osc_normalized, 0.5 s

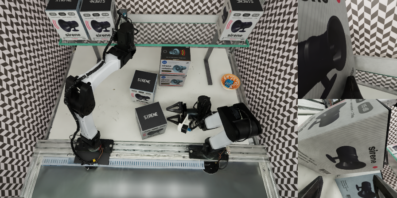R 168 -86 96, -3 99 -13, 32 13 94, 75. L 525 193 358, 92 39 -5, 38 -91 -15, 0. Camera -172 3 919, 46 3 -89, 6 -100 0

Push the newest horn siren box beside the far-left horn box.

[0.000, 0.001, 0.004, 0.004, -0.006, 0.001, -0.63, 0.001, 0.003, 0.001, 0.000, 0.000, 0.000, 1.00]
